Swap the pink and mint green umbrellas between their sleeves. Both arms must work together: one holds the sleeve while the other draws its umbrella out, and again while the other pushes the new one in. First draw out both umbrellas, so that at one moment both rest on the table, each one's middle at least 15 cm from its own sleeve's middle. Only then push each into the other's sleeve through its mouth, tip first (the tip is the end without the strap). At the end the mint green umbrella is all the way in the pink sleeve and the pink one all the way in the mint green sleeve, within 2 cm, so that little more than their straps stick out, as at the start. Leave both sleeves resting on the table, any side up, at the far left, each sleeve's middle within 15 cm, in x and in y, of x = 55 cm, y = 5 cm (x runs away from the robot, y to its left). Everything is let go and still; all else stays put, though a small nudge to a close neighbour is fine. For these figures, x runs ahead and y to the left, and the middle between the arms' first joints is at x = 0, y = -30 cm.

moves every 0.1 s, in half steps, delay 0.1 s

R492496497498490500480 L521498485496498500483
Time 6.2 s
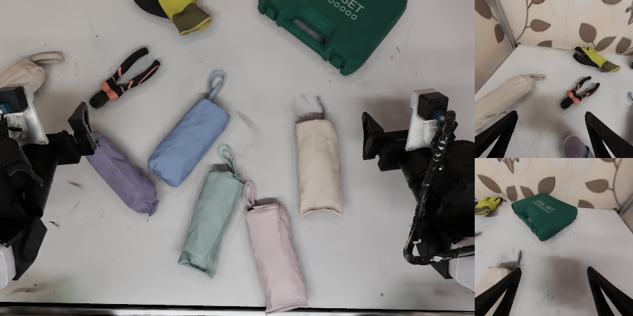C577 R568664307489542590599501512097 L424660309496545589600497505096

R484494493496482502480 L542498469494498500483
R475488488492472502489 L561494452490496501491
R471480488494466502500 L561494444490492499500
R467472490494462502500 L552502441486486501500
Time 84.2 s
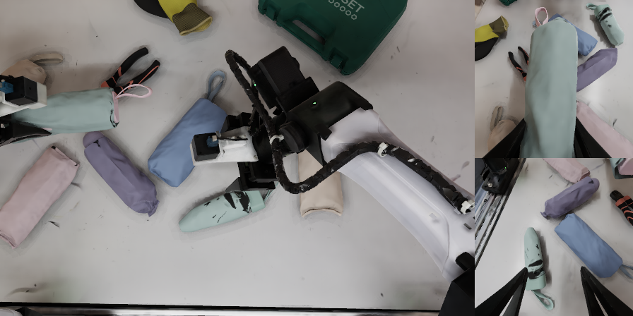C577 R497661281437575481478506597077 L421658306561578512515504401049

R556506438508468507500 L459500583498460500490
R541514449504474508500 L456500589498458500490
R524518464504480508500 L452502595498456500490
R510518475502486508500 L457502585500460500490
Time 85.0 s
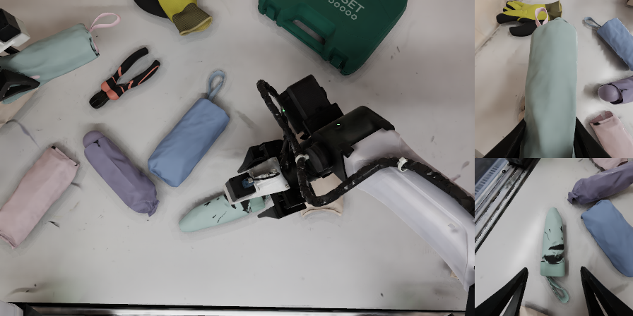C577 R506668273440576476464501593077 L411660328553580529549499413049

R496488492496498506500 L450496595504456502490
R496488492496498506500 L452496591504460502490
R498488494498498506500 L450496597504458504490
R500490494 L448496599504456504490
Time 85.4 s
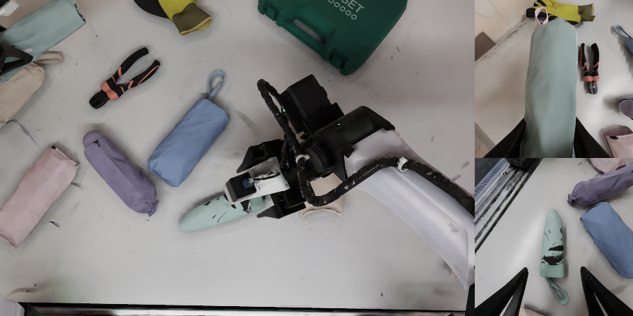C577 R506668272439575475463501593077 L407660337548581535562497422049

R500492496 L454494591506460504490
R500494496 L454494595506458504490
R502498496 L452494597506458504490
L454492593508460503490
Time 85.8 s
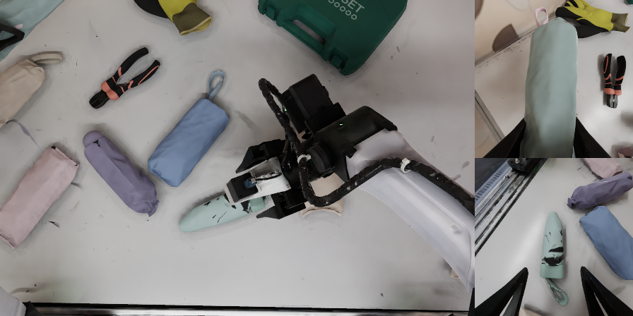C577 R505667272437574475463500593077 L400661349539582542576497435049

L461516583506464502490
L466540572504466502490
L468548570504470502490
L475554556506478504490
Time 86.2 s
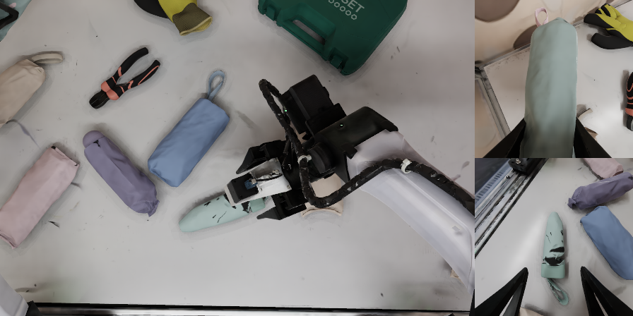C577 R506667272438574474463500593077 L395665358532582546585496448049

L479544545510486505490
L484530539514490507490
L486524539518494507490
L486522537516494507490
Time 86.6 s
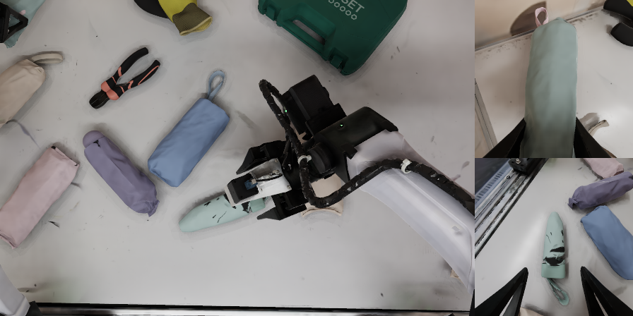C577 R506667272438574474463501593077 L394675360530584545588493454049

L486508537519496509490
L487498541521496509490
L486500539519496509490
L488500537516496507490
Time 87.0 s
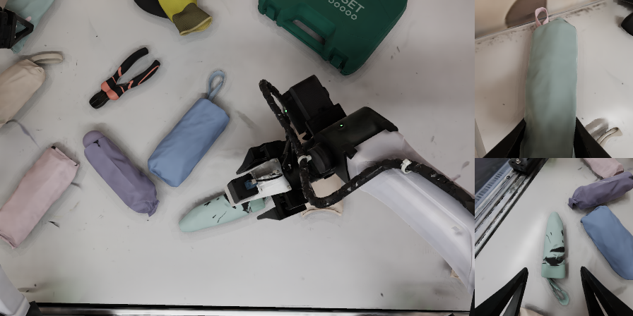C577 R506667272438574474463501593077 L394680360530584545589493455049

L488500537518498507490
L490506535516498507490
L490508531514498507490
L490500531514498507490
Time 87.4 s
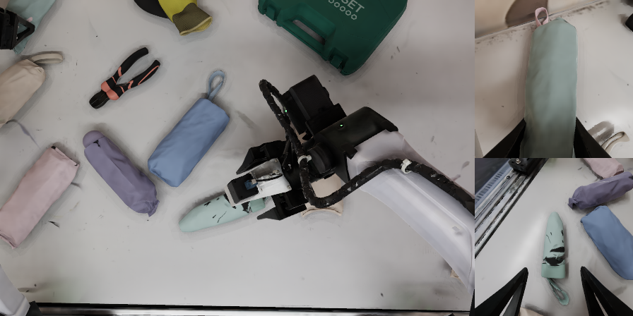C577 R506667272438574474463501593077 L394681360529583547589494455049

L490498531514498507490
L490498531512498505490
L492498529512498505490
L492498529512498505490
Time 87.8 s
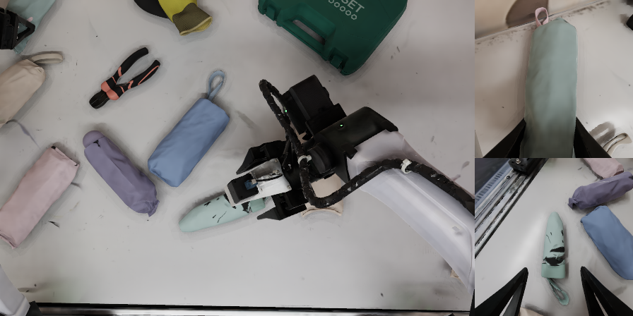C577 R506667272438574474463501593077 L394681361529583547589495455049

L492498529512498505490
L491496523510498505490
L493496516508498503490
L495494510504498502490
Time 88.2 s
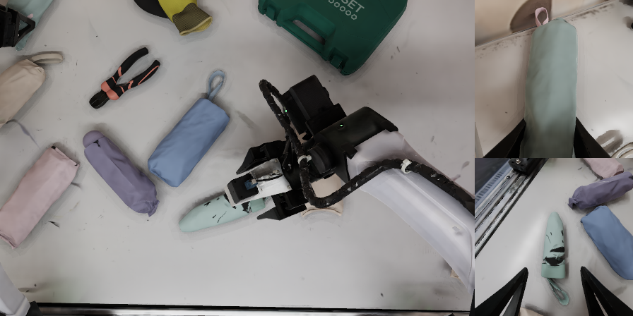C577 R506667272438574474463501593077 L393682363528582550589498455049

L496496506
L498496502
L498494502
L498492502
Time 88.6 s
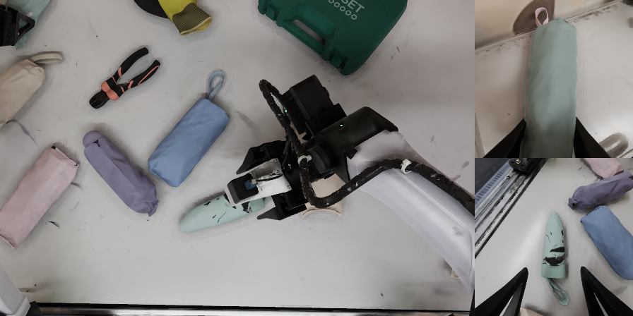C577 R506667272438574474463501593077 L393682364527582551589499455049

L500494502
L500496500
hold
hold
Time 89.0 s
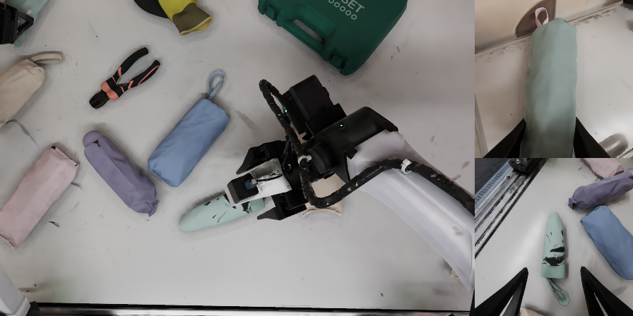C577 R506667272438574474463501593077 L393681365527581552589499455049

hold
hold
L500500498500500500514
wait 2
L502502496500500500491
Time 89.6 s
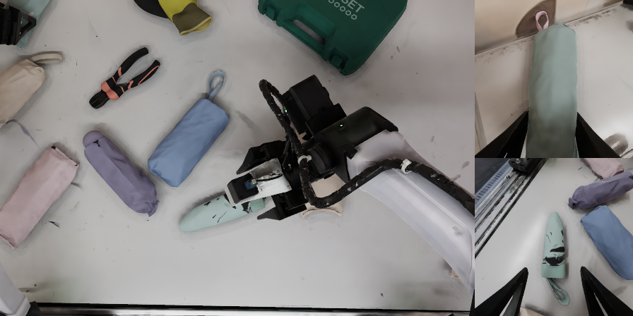C577 R506667272438574474463501593077 L392681365526581552590500455061

L502502494498500500490
L502502494498500500494
L502504494
L502504494
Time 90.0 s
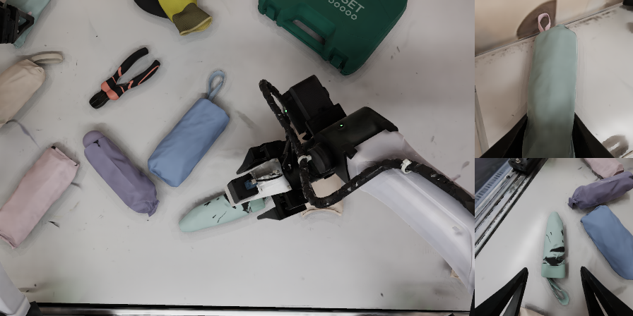C577 R506667272438574474463501593077 L392681365526581553589500455053

L502502494
L502502494498500500523
L502502494498500500523
L500498496498500500513
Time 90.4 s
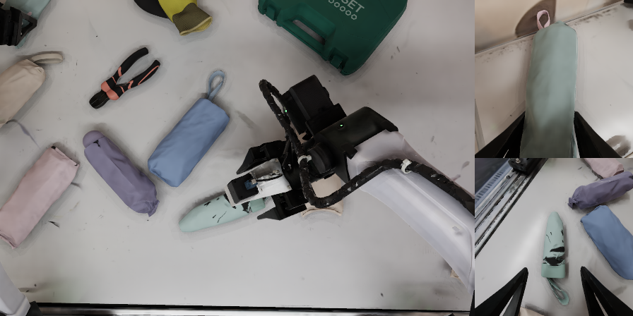C577 R506667272438574474463501593077 L393682364527581552589499455069

L498490502
L498488502
L498486504
L498458504
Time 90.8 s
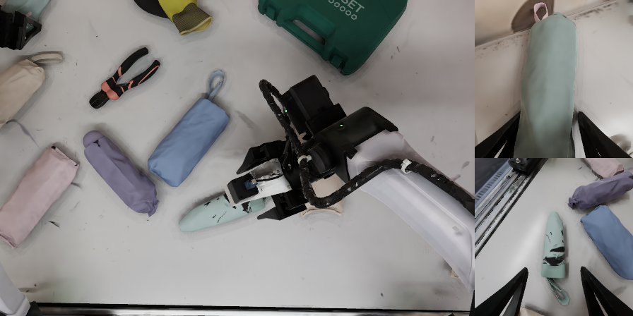C577 R506667272438574474463501593077 L393683364527582551589498455075

L498430506
L501396486
L504376462
L508406429498502500500
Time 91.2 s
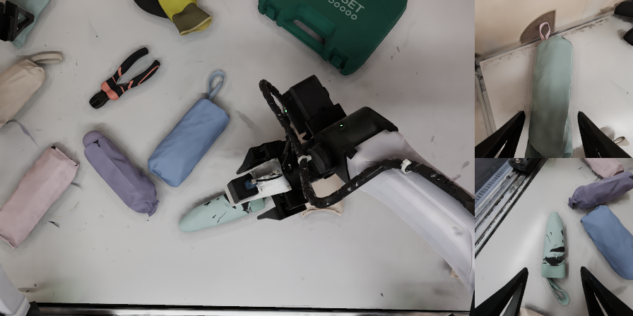C577 R506667272438574474463501593077 L393673364526581552589500455075

L511446413498504500500
L512494403496506498500
L502518432
L498518440
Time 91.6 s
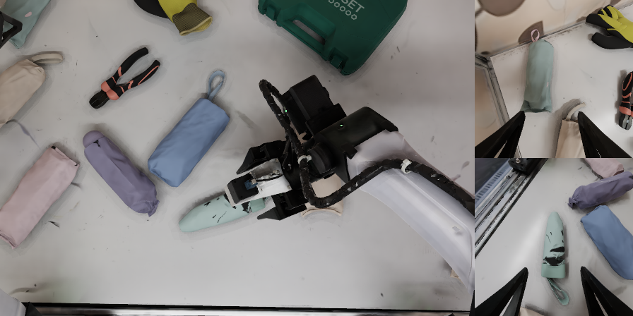C577 R506667272438574474463501593077 L396662350527582550589498454075

L500506442506506500500
L505498426506508500500
L503488448510506501500
L503490446510506501500
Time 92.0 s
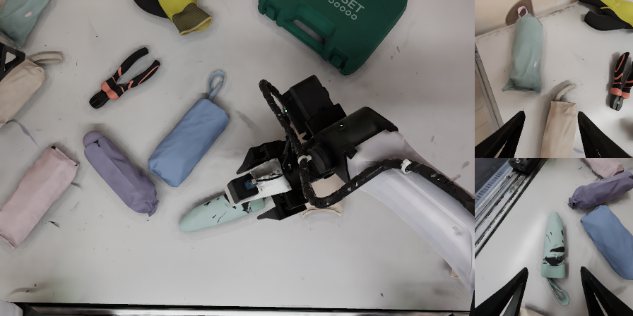C577 R506667272438574474463501593077 L397664337528584547588497453075

L504498440508506499500
L507506421504508498500
L504504440504506498500
L506502439506506500500
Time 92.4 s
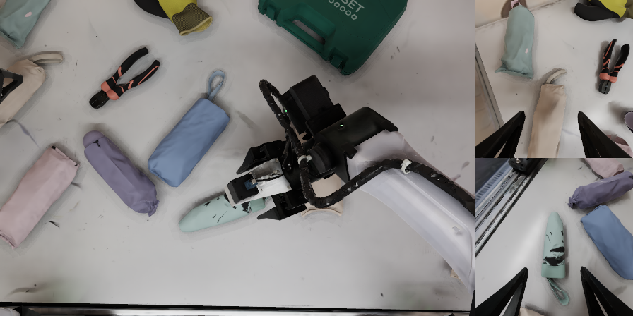C577 R506667272438574474463501593077 L398663326528583548588498452075

L508504435506508500500
L511508417504508498500
L506506437504506498500
L508506437504508498500
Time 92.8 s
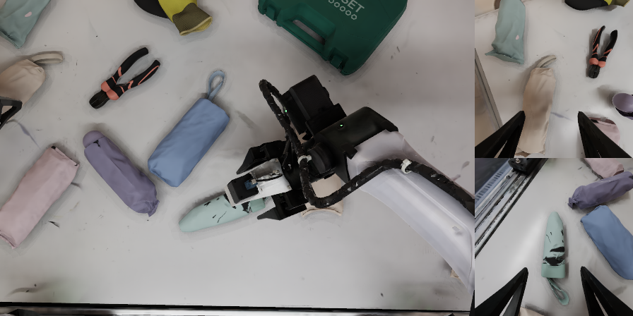C577 R506667272438574474463501593077 L399662312528583548587499451075

L512508431504508498500
L515512415502508496500
L512508431502508496500
L514508433502508496500
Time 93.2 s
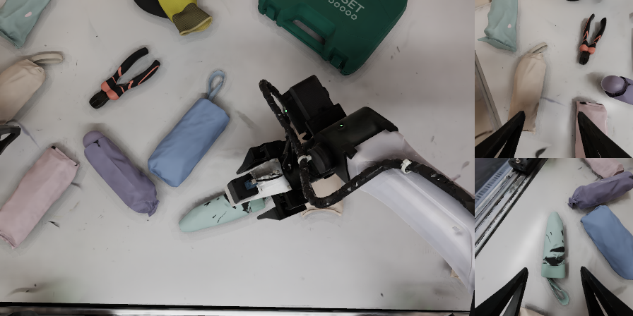C577 R506667272438574474463501593077 L400662301528582549586501449075

L517512425500508494500
L522518404496508494500
L519514423496508494500
L521514425498510492500
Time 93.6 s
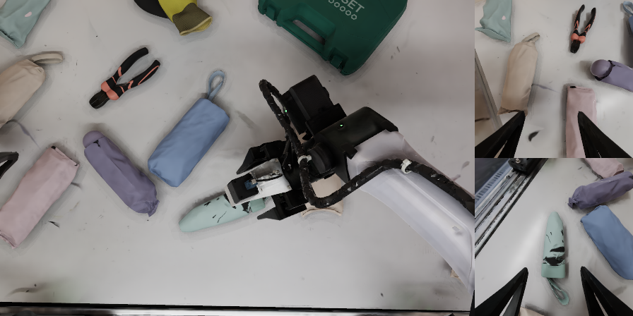C577 R506667272438574474463501593077 L401661290528582550585503448075

L521516425496510492500
L523520416495508490500
L525516426495508490500
L525514444495508490500
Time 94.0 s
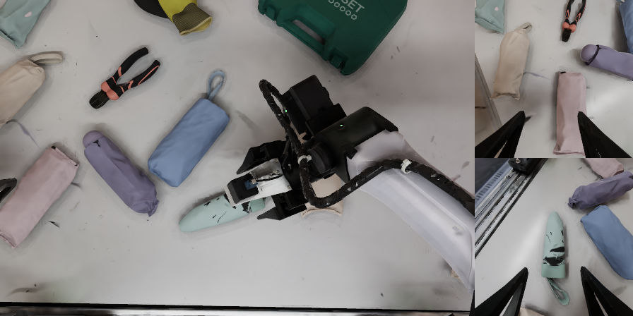C577 R506667272438574474463501593077 L401661281528582549585503447075

L523516454495508490500
L523516458495506490500
L521516459495506490500
L522514465495506488500
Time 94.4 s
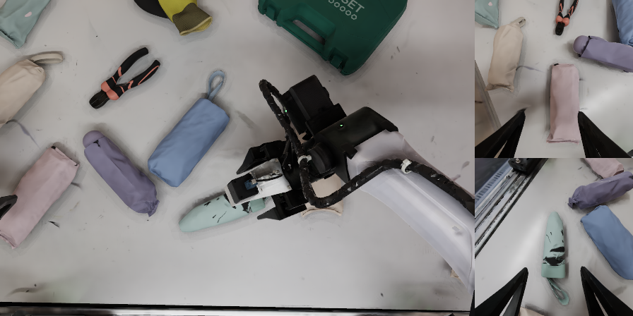C577 R506667272438574474463501593077 L402662275528583549584503445075

L520514469495506488500
L522516469495504488500
L522514469495504488500
L520512471497504488500
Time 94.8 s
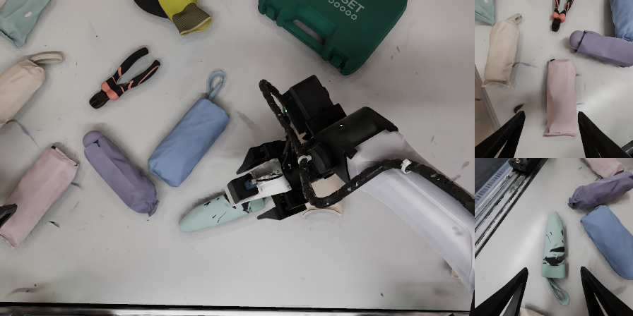C577 R506667272438574474463501593077 L402662272529583548583504444075

L521512477497504488500
L521514483497502488500
L521514487497502488500
L517514489497502488500
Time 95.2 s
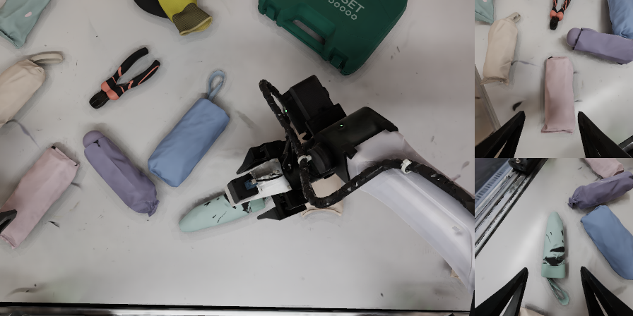C577 R506667272438574474463501593077 L402662270529583548583504444075

L517514491497502488500
L517512491497502488500
L515512491495502488500
L510508495496500492500
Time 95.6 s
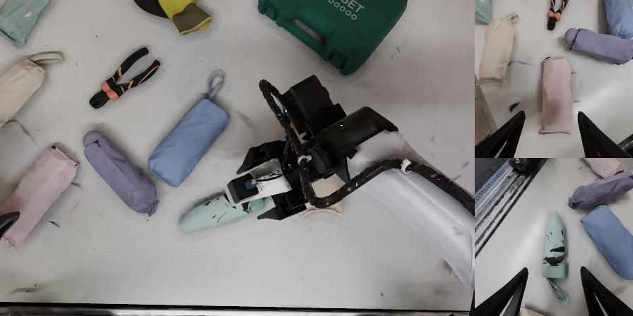C577 R506667272438574474463501593077 L404662269531582548582502443075

L506506498
L502504498
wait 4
R498526502 L502518498
R498552502 L502534498
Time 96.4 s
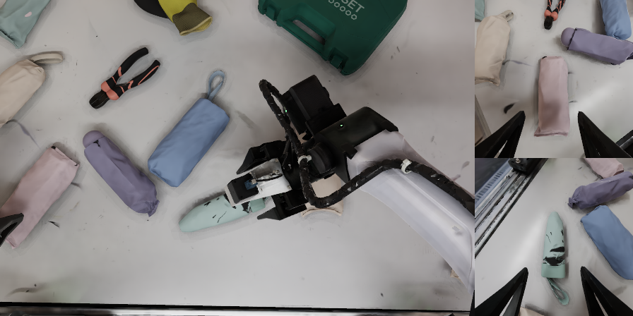C577 R506667272438574474463500593077 L405663268533582547582499443075

R498578502 L502552498
R496588504 L496554504
R496588506 L489546511506498506500
R495570508 L485534515508498507500
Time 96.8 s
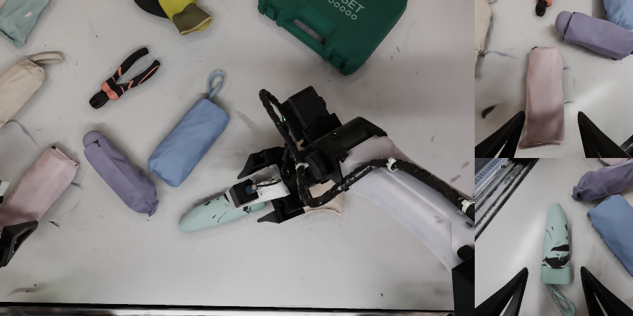C577 R506678271438574474463502593077 L408673265537582543582493443075

R495546510 L483528517509500509500
R497528508 L483524515508500507500
R498520504 L485524513506500508500
R500520500 L487520511506500506500
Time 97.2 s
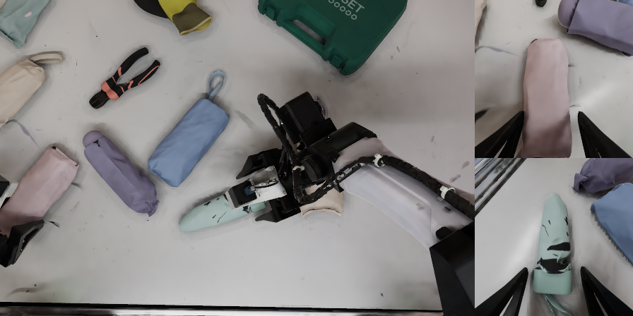C577 R505681272437574476463499593077 L407678266535582545582495444075

R502520498 L487516511506500506500
R502520498 L489514511506500506500
R502518498 L489514511506500506500
R502512498 L491516509504500506500
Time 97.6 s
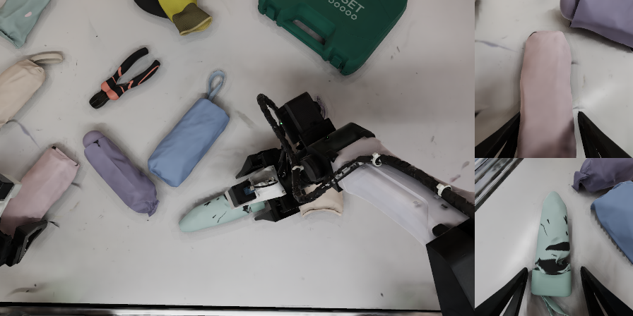C577 R505683272437574475463500593077 L407681266535582545583496444075

R500506500 L491510509504500506500
R500500500 L491504509504500506500
L491500509504500506500
L492500506
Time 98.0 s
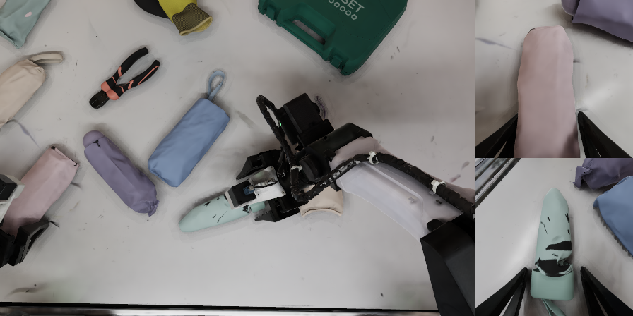C577 R505683272438574475463500593077 L406682267535582546583496444075

L494500506
L494500504
L496500502
hold
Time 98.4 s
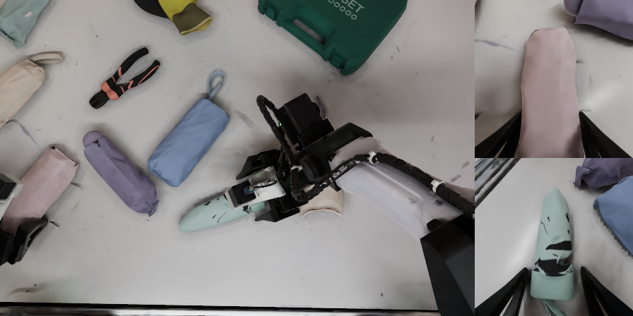C577 R505683272438574475463500593077 L406682267534582547583498444075

hold
hold
R500500500500502500460 L500500500500500500460
R500500500500502500460 L500500500500500500460
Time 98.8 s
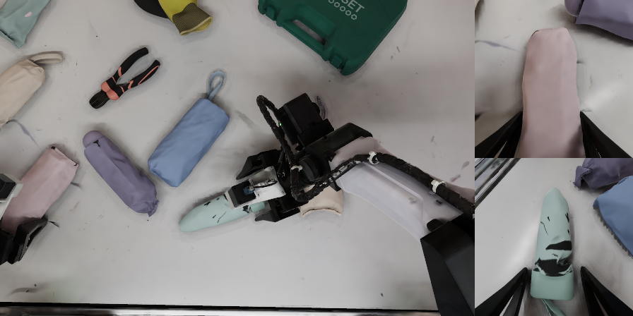C577 R505683272438574475463500593058 L406682268533582547583499444057

R500500500500502500460 L500500500500500500460
R500498502500502500460 L500500500500500500460
R500498500500502500460 L500500500500500500460
R500498500500502500460 L500500500500500500460
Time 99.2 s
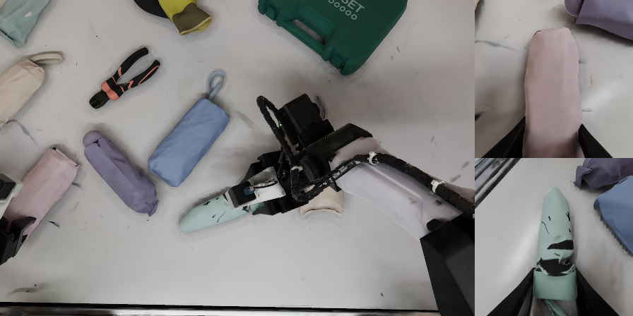C577 R505683272437574475463500593052 L406682268533582547583499444050

R500472500 L500474500
R500446500 L500446500
R502402502 L500402502
R498360506500500502490 L498368506502502502490
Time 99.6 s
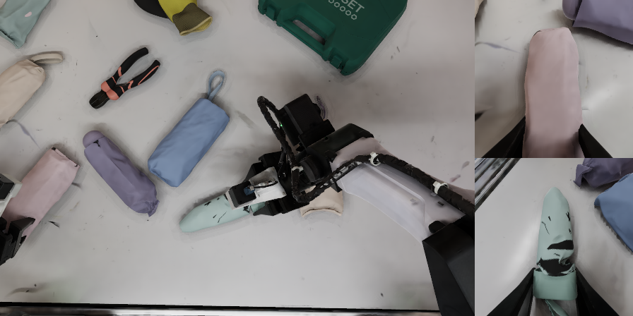C577 R507682271440575474464503593052 L405677268532582548583500444050

R502344528494510504490 L527378512502516502490
R513352541486520505490 L559404512498528498490
R533396546472532504490 L585450515498540498490
R543432545464538502490 L585474521500542500490
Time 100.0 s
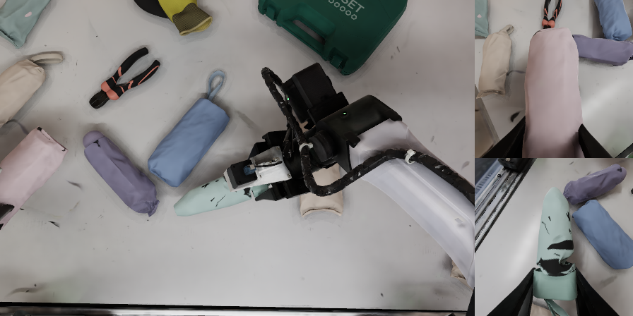C577 R509663279438576479472504596052 L411661272536581546574505433050

R541452544460538505490 L578484529506544504490
R531462546458538509490 L571482540512544505490
R520464539463532512490 L565482548516544505490
R512462533469528516490 L564482554520544505490
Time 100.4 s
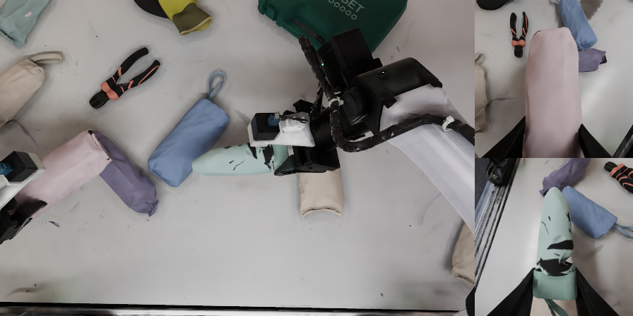C577 R517661287437576481492518598052 L423661275545581537557505418050

R499460516479518517490 L566480558524546504490
R488462507487510517490 L568478560524548502490
R482464499491502517490 L570476562526548500490
R480466501495500518490 L568474560526546498490
